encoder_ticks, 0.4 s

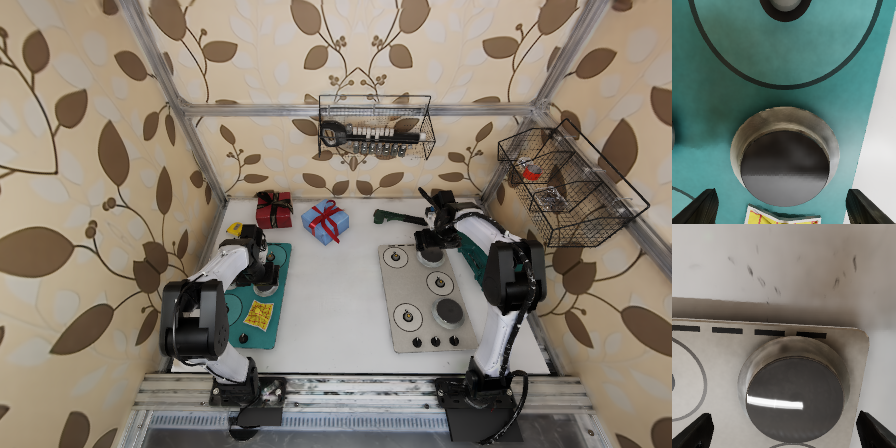R joints 5 116 90 -52 1 0, 431 -265 81, 21 2 -98, 10 -100 0, 93. L joints 0 92 58 -48 0 -1, 303 307 71, 15 0 -99, 2 -100 0, 81. Camera -117 54 888, 63 1 -78, 1 -100 -1
2105,3366,3077,1453,2055,2046,93,2052,3093,2712,1505,2048,2040,81

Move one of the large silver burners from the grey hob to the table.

2098,3385,3019,1533,2058,2049,93,2054,3119,2675,1596,2053,2040,80
